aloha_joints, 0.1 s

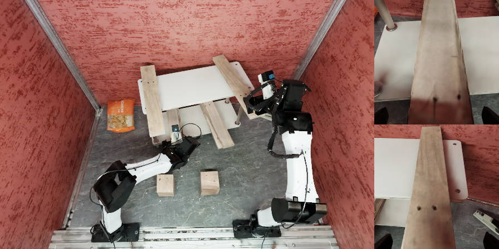R joints -6 86 104 -49 -20 -11, 421 -292 407, 84 24 -50, 28 -96 1, 92. L joints -48 110 72 -12 -45 -40, 395 38 129, 83 13 -54, 15 -99 -1, 93. Camera -99 -18 1005, 56 0 -83, -3 -100 -2
[-0.843, 1.927, 1.250, -0.206, -0.792, -0.693, 0.99, -0.112, 1.509, 1.820, -0.856, -0.345, -0.195, 0.98]

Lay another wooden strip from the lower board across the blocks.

[-0.843, 1.956, 1.254, -0.175, -0.783, -0.681, 1.00, -0.202, 1.442, 1.777, -0.948, -0.443, -0.267, 1.00]
